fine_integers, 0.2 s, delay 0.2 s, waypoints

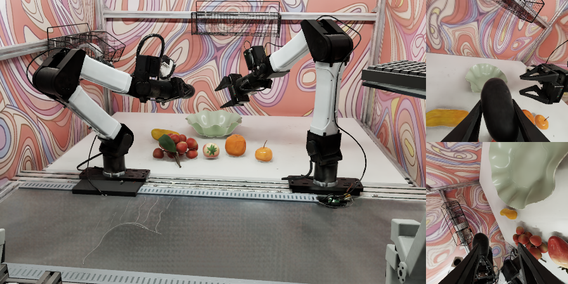R 321 19 181, 37 79 -48, -40 -33 -85, 60. L 283 147 207, 86 -46 -23, -37 -86 35, 44. Camera -1072 -108 503, 94 10 -33, 11 -99 0
32147,1896,18075,-19651,6755,-1336,6030,28301,14709,20666,21207,-1374,15268,4367

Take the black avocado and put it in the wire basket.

34075,-1596,14748,-20406,7296,-1932,5666,28319,19693,23301,23953,-2164,15611,0
